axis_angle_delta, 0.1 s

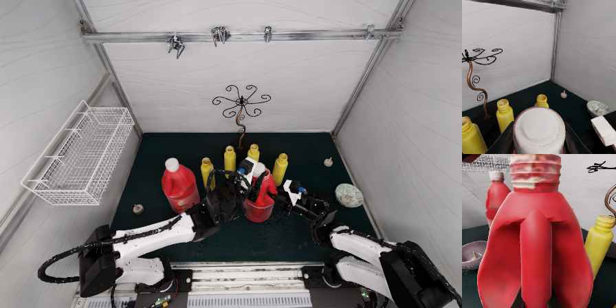R 254 -98 187, 54 84 -5, 84 -54 0, 15. L 255 -30 333, 79 -62 0, -62 -79 0, 47. Camera -134 61 880, 64 -1 -76, -2 -100 0

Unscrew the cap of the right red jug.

right position: 0.0 -0.1 3.4; rotation: 0.40 -0.91 0.05 3.4; gripper: 0.0
left position: -0.2 6.9 -0.4; rotation: -0.07 -0.01 1.00 4.3; gripper: 4.2
